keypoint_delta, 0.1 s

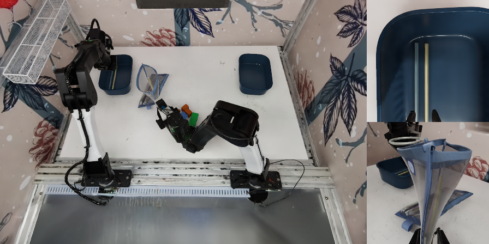R -120 760 490, -52 11 85, 84 -14 53, 15. L -392 791 747, -10 91 41, 100 9 3, 15. Camera 882, -2 88 47, 100 2 0

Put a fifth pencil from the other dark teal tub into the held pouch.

R500500500512498508488502492 L499544506506508482497507482
